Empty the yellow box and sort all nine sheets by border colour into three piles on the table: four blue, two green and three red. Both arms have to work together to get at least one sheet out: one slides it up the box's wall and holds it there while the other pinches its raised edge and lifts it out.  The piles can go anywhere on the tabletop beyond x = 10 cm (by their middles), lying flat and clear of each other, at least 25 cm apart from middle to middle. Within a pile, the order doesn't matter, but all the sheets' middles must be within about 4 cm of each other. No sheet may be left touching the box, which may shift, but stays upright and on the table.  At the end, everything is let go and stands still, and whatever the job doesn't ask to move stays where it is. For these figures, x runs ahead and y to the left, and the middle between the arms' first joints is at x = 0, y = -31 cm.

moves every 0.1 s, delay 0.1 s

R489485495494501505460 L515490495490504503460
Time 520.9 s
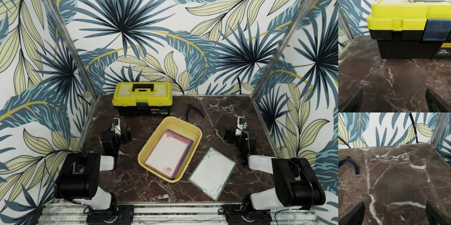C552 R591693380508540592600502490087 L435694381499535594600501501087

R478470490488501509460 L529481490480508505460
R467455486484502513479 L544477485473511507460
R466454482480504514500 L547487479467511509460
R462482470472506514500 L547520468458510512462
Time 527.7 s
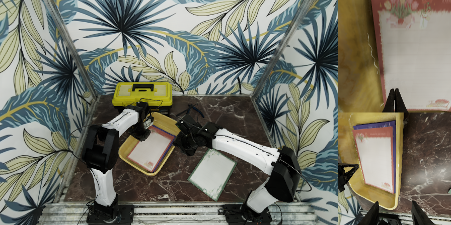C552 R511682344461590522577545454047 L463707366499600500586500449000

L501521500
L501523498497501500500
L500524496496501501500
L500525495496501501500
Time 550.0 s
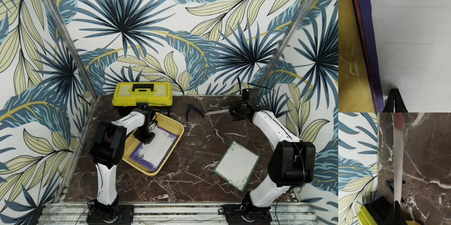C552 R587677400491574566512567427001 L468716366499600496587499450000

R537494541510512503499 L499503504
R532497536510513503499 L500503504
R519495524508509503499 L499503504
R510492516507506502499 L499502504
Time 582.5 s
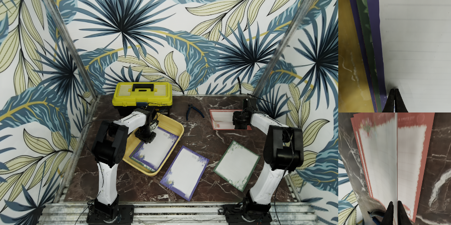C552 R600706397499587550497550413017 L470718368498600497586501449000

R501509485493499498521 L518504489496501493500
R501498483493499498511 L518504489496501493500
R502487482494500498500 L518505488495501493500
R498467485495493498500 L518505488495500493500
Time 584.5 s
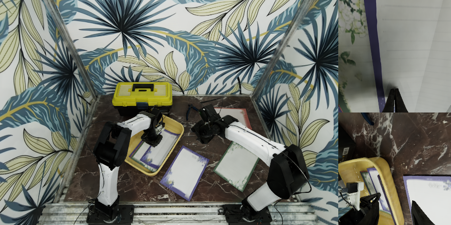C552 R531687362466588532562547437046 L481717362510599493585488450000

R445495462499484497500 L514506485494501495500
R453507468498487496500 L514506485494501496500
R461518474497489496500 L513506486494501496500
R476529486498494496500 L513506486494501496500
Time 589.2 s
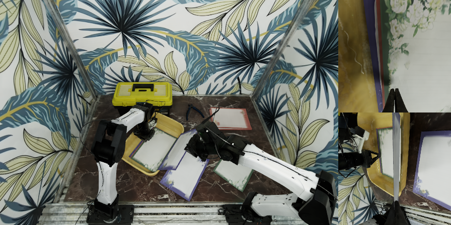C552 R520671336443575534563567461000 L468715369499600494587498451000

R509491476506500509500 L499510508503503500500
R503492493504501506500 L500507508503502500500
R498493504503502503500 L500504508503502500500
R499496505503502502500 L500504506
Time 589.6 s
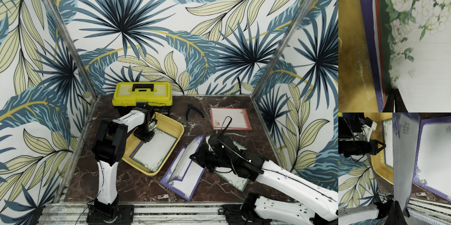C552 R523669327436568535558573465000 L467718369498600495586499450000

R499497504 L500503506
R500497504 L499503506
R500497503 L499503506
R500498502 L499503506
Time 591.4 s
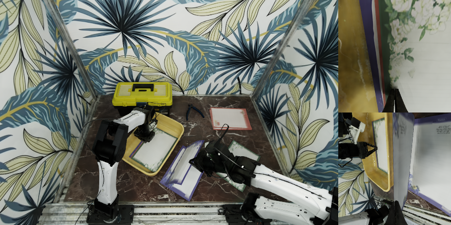C552 R524683326438569536559572464000 L468718369497600496586501449000

R525537487493499486500 L517502498499501495500
R531550484490499481500 L517503496499501495500
R536559481488499477500 L518503495498501494500
R532556484488500478500 L519503494498501494500
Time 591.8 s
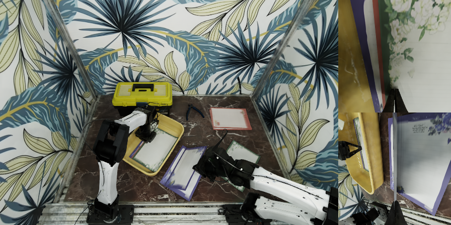C552 R530693322445578531566563459000 L470718369497600497586501449000

R527550488490500481500 L520504493497501493500
R518531494494500488526 L520505492497500493500
R511516497497499493526 L520505491496500493500
R506504501499499496538 L520505490496500493500
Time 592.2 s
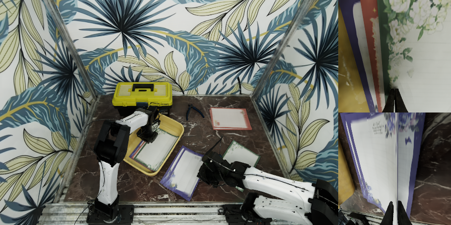C552 R537707318459588523575547454017 L472718368499600497586500449000

R505501501500499497521 L520506489496501493500
R506490500500499497511 L520505488496501493500
R507479499500500497500 L520506488495501492500
R502461504 L520506487495501492500
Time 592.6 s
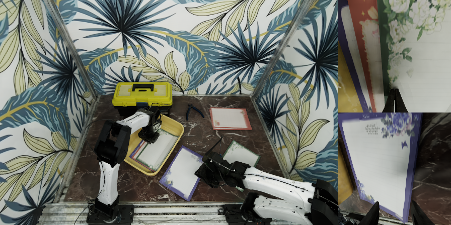C552 R537707318459589523576547454046 L475718367501600497586498449000

R495448509 L520506487495501493500
R484456518498500496500 L520506486495501493500
R478470525497500494500 L520506485494501493500
R470488533495500493500 L519506485494501493500
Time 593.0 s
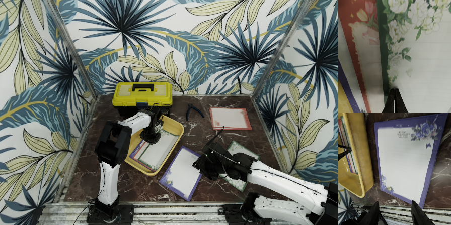C552 R531690323456586526574551455046 L478718366503600496586495449000

R465493540496500494500 L518506485494501493500
R459490545498500497500 L518506485494501494500
R455488547 L518506485494501494500
R460498540 L518506485494501494500
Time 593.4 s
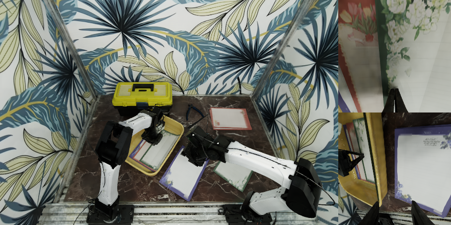C552 R518687337460588524575547453046 L481718365507600495586492449000

R467509533498498497500 L517506485494500495500
R479523521498498497500 L516506485494500495500
R484530516498499498500 L516506485494501495500
R489529511 L514506486494501495500
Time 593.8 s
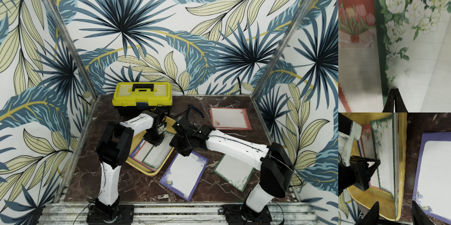C552 R507690347461589524576546453046 L484718363509599494586489450000

R490527510 L513506486494501495500
R495520506 L511506488495501496500
R499515503 L509506489495501497500
R501510501 L508506489495501498500
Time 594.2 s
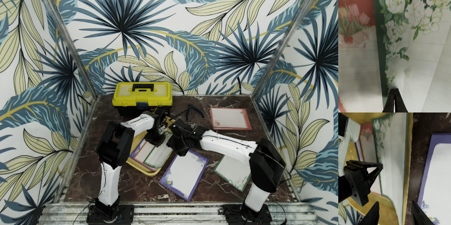C552 R503695350460588524575547453046 L486718362511599492586487450000

R502510500498499498500 L507506490496501498500
R503510499498499497500 L506506490496501498500
R504511499497499497500 L505506491496501498500
R504510499497499497500 L505506491496501498500
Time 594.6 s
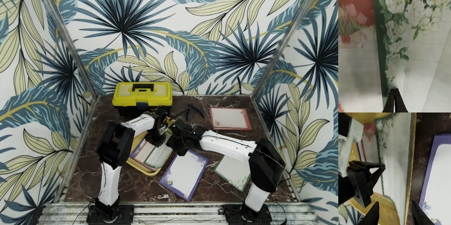C552 R503695350460588525575547454046 L486718362512599492585486450000

R504507499498499498500 L505506491496501498500
R503504498 L505506491496501498500
R502501498 L505506491496501498500
R501501498 L505505491496501498500
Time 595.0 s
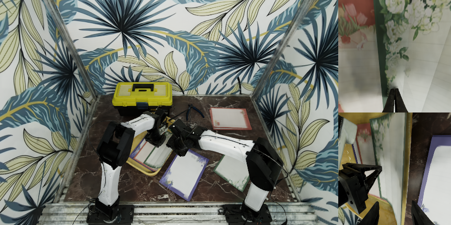C552 R503697350461589523576545454046 L486718362512599492585486450000

L505506491496501498500
L505505491496501498500
L505506491496501498500
L505506491496501498500
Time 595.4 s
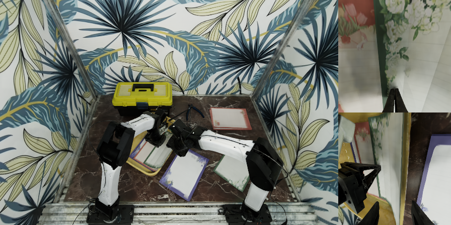C552 R504698350461589523576545454046 L486718362512599492585486450000

R500499500500500500460 L505505491496501498500
R500500500500500500460 L505506491496501498500
R500499500500500500474 L505506491496501498500
L505506491496501498500
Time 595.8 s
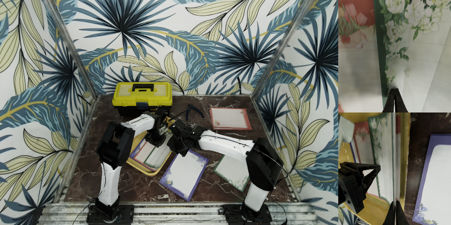C552 R504698350461590522577545454002 L486718362512599492585486450000

L505506491496501498500
L505506491496501498500
L505505491496501498500
L505505491496501498500
L505505491496501498500
L505506491496501498500
L505506491496501498500
L505505491496501498500
L505506491496501498500
L503493492496501499500
L500479494497501500500
R503487499 L495471497499501502500
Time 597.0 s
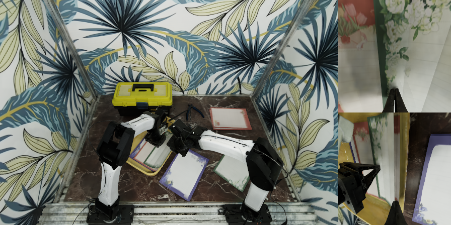C552 R504698350462590522577544454000 L486718362512599492585486450000

R505475497 L489463500501501505500
R512457494503502503500 L478466511505501506500
R517439491506503507500 L467469519508501508500
R528431488511507515500 L461480524509502508500
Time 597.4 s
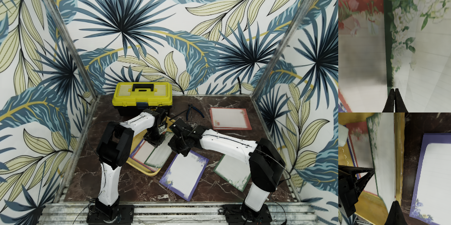C552 R506693348462590522577543453000 L483714360506599489586489450000

R537435486514510520500 L458489529510502508500
R551459486511510516500 L470497524509502505500
R555473493508508513500 L482504519507503502500
R559486499506505509500 L492508512505503500500
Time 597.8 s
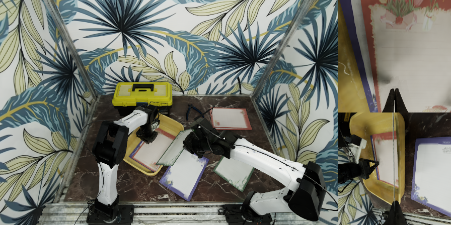C552 R520675342451580535565560454000 L471715366499600494587498451000

R562493499504502507500 L497510510504503500500
R563496495504499505500 L498510509503502500500
R563498492504496504500 L498509508503502500500
R562500488504494504499 L499503508503501500500
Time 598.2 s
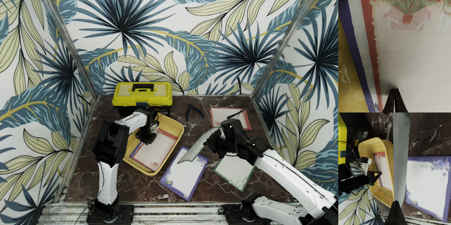C552 R544672344450574545555567450000 L470718366498600495586499449000

R560502487503492504499 L498503507
R558502485503490504500 L499503507
R555502484503489504500 L498503507
R550501483504488505500 L498503507
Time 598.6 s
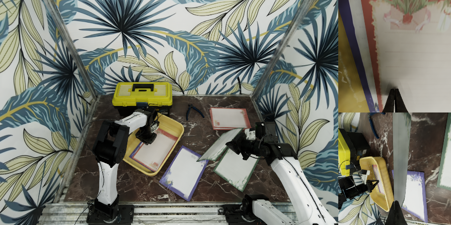C552 R570673344452573549550569447000 L470719366498600495586499449000

R545497486506487506500 L499503507
R536495490509486506500 L498503507
R528496492510487505500 L498503507
R510495494509488504500 L498503507
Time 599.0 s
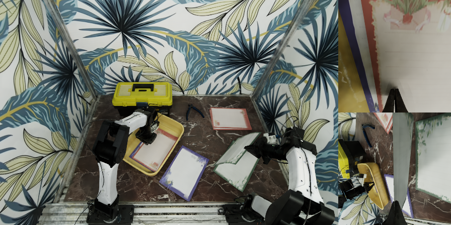C552 R591676341449571548547570447000 L470719366498600495586499449000

R498491496508490503500 L498503507
R492489498507493502500 L498503507
R493489500506495502500 L499503507
R494491501504497502500 L498503507
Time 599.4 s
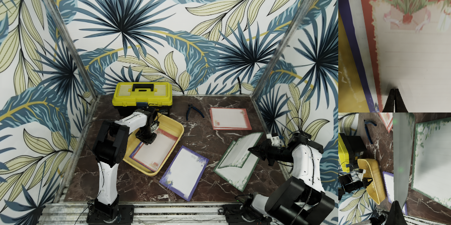C552 R593677339444568547550573453000 L470719366498600495586499449000

R495491502504498502500 L498503507
R496492502503499502500 L498503507
R497495501 L499503507
R498497500 L499503507
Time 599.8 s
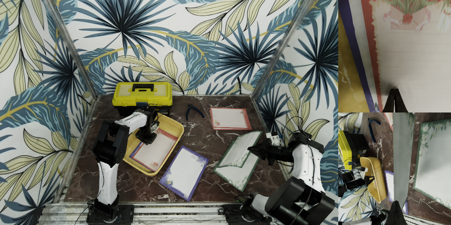C552 R592675340443566548550575456000 L470719366498600495586499449000

L498503507
L498503507
L498503507
L499503507
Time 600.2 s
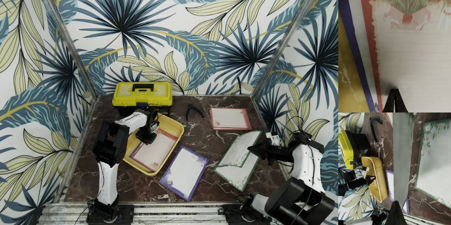C552 R592675340442565549549576457000 L470719366498600495586499449000

L499503507
L498503507
R505511497 L502500505
R509522493 L506497503
R514532488497500497500 L507498502502501499500
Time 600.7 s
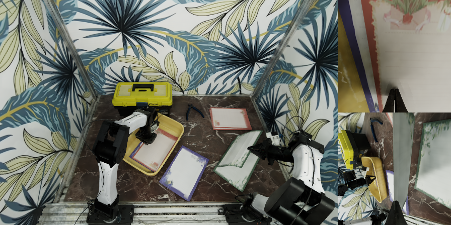C552 R592675339442565549550576458000 L470719366498600495586499449000

R517539485494500495500 L507498501
R522546482491499489500 L509499500501501497500
R527554478487498484500 L510500499500501496500
R530562474483498481500 L512500498500501495500
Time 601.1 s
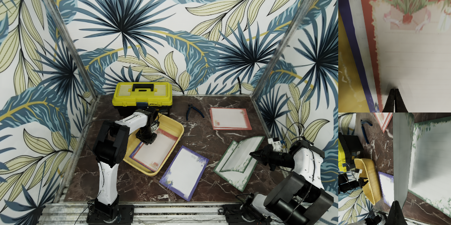C552 R597684336446570547552572454000 L470719366497600495586500449000

R533568472482498479500 L514501497499501495500
R528563476484499481500 L516501496499501494500
R523556482486499482500 L517502495498501493500
R517537489490499487526 L518502494498501493500
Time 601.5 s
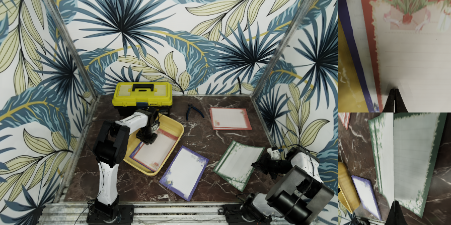C552 R604701329457583536563556445000 L471719366497600496586500449000

R513524493493500491526 L518502493497500492500
R508513495495501495538 L519503492497501492500
R504509494495501497521 L518503491497501492500
R502498492495501499511 L518503490496501492500
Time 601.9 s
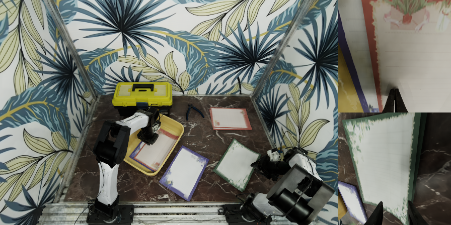C552 R607706328464587533568548445041 L473719366500600496586498449000

R503486491495501499500 L518503490496501492500
R497469494495500499500 L518504489495501492500
R491456497496499499500 L519504488495501492500
R471463499495498500500 L518504488495501493500
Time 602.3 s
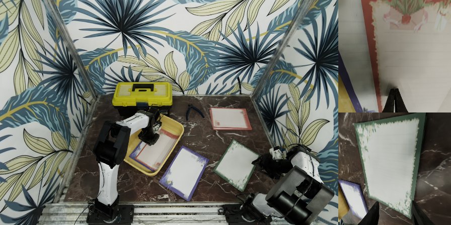C552 R608699329466588533569548445046 L475718365503600495586495450000

R453475498493499502500 L517505488495501493500
R438490498491500503500 L517504487495501493500
R436497501491503503500 L516505487495501494500
R437504505492506502500 L516505487495501494500
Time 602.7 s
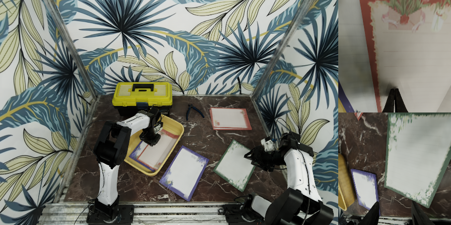C552 R591687332463587531575548455046 L478718364506600494586492450000

R440507509492509500500 L516504487494501494500
R443506515494511499500 L515504486494501494500
R445505521496513498500 L514504487494501494500
R445504526498514497500 L514505487494501494500
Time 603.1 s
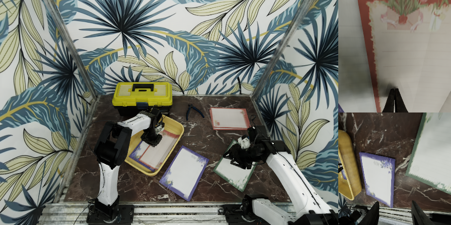C552 R566687331458588521577547457046 L481718363510599493586488450000

R444501530500513497500 L514505487494501495500
R441496535503512497500 L514505486494501495500
R440494536505512498500 L513504487494501495500
R438495535505511498500 L512505487495501495500
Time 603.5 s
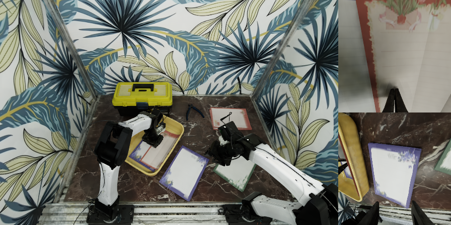C552 R545687334459590516578544456046 L483718362513599491585484450000

R437496534505510499500 L512505487495501495500
R436497533505509499500 L512505487495501496500
R436497532505508499500 L513505487494501496500
R444505529505507499500 L512504487494501496500
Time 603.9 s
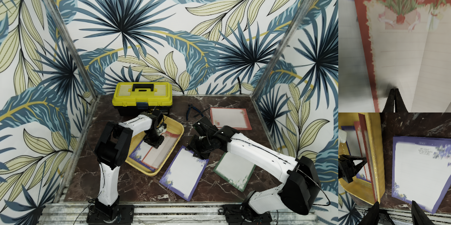C552 R522685341459590516578544455046 L485718360516598490585481450000

R453514527505506498500 L512504488494501496500
R469527524504507498500 L511505488495501496500
R478534523505507498500 L511505489495501496500
R486533521505506498500 L510505489495500496500
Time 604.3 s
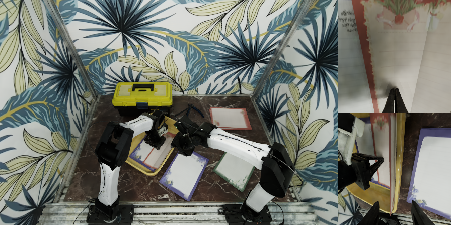C552 R507689345460590517578543455046 L487718359519598488584478450000

R489530519505505499500 L510505489495500497500
R495524514505505498500 L508505490496501497500
R499519511504505498500 L506505491496501498500
R501514509504505497500 L504505492497501499500
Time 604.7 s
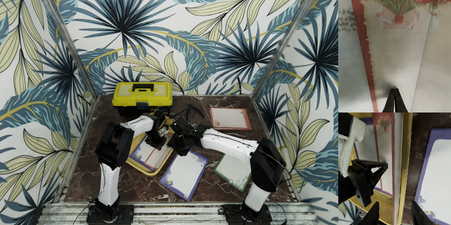C552 R504694348459589518577545455046 L489718358521597486584475451000

R502513508503504497500 L503505493497501499500
R503513508503504497500 L503505493497501500500
R503514507503504496500 L503505493497501500500
R503513506502503497500 L503505493497501500500
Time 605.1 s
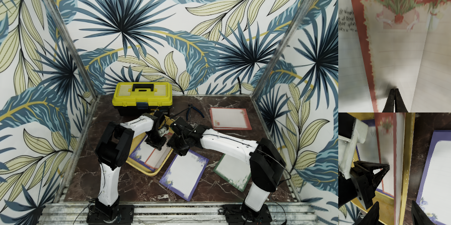C552 R503695349459589520576546454046 L489718357522597486584474451000

R502509504501502497500 L503505493497501500500
R502504503 L503505493497501500500
R501500502 L502505493497501500500
L502505493497501500500
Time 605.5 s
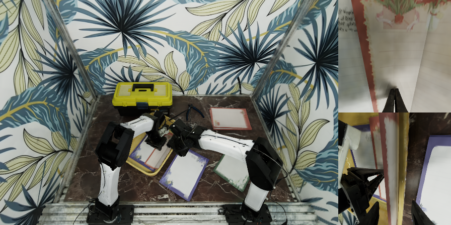C552 R504698350462590522577544453046 L489718357522597486584474451000

L502505493497501500500
L502504494497501500500
L502505493497501500500
R500499499500500501460 L502505494497501500500
R500499499500500501460 L502504494497501500500
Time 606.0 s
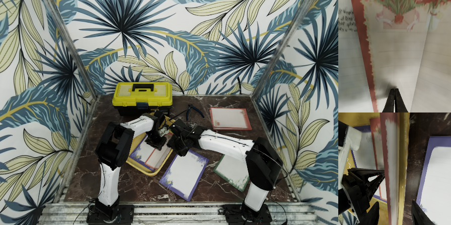C552 R504698350462590523577544453036 L489718357522597486584474451000

R500499499500500501474 L502504493497501500500
L502505494497501500500
L502505494
L502505494497501500500
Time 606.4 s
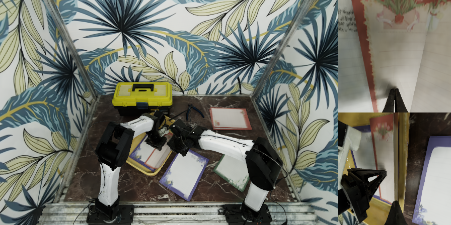C552 R504698350462590523577544453000 L490718357522597486584474451000

R500498500 L502505494497501500500
R499497500 L502505494497501500500
R499497500 L502505494497501500500
R499497499 L502505494497501500500
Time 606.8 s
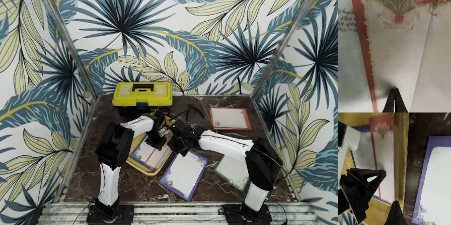C552 R504698350462590523577544453000 L490718357522597486583474451000

R499497500 L502504494497501500500
R499497500 L502505494497501500500
R499497500 L502505494497501500500
R499497500 L498492496498501501500
R499497500 L495479498499501503500
R502486498 L487471505502501507500
R505475496 L481463512505501510500
R513459493501503500500 L465466526509501512500
R518447491503507501499 L451472535511502514500
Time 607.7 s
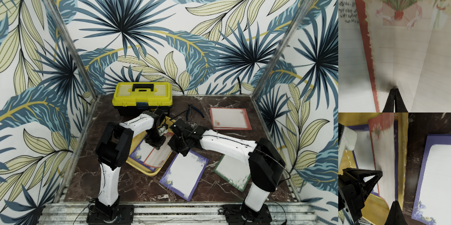C552 R505695349461589522576545453000 L486715358515598485585480451000

R528444491506517502499 L439484539511502514500
R537448492508526502500 L436493540511502514500
R547465505507527501499 L455503529508504509500
R555484518505526499500 L473510522506505505500
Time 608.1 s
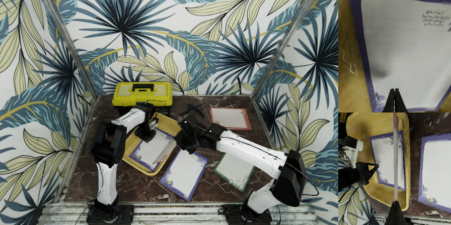C552 R512674346458584534565555447001 L469713368502600493588495452000

R561503534503523496500 L489514514504505502500
R563510545503520496500 L496515509503504501500
R561510548504517497500 L499511507503503501500
R556506549506514499500 L500507508503502500500
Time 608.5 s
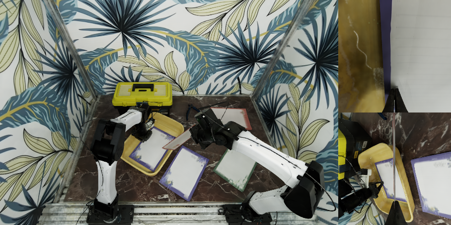C552 R531672355467582546549557434000 L464718370499600494587498450000

R551501549507511500500 L500503508503502500500
R549500549507510501499 L499503509503502500500
R549501550507509501499 L500503508503502500500
R548504550506509501499 L500503508503502500500
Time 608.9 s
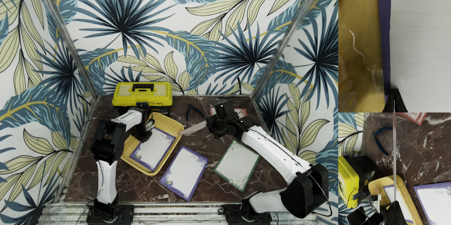C552 R551671370475579556535561429000 L464719370499600494587498450000

R547506552506509500500 L500503508503502500500
R547504554506509501500 L500503509503502500500
R547498557508509501499 L500503508503502500500
R548495558509509501499 L500503508503502500500
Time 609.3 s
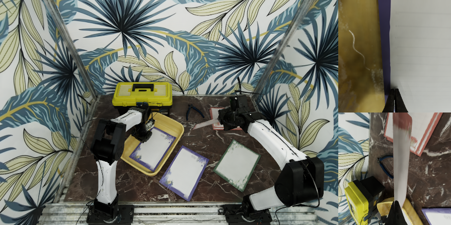C552 R569674384483577561523564426000 L464719370499600494587498450000

R549495558509510501499 L500503508503502500500
R550498557508510501499 L500503509503501500500
R549500555508511501499 L500503509503501500500
R548501552507511501499 L500503508503501500500
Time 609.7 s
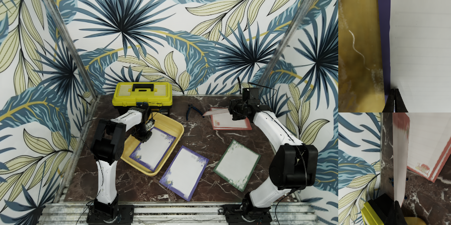C552 R586673399490573568511569428000 L464719370499600494587498450000

R541504546507512501500 L500503508503501500500
R536506541507513502499 L500503508503501500500
R523506529506509501499 L500503509503501500500
R515504520504506500500 L499503508503501500500
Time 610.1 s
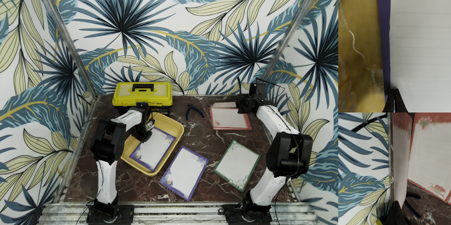C552 R598674411496569572501572431000 L464719370498600494587498450000

R510501514503504499499 L500503508503501500500
R508500512503503498500 L500503508503501500500
R508501511502503498499 L500503508503502500500
R508502510502503498500 L500503509503501500500
